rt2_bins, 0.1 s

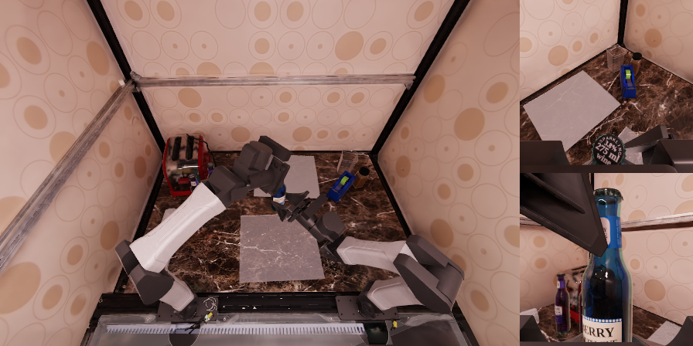R 304 -10 217, 70 68 20, 70 -72 0, 49. L 298 3 322, 60 -60 -52, -71 -71 0, 27. Camera -125 62 876, 64 -1 -77, -1 -100 0

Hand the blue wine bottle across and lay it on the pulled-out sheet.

0 128 128 129 128 128 128 84 128 128 128 128 128 128 255
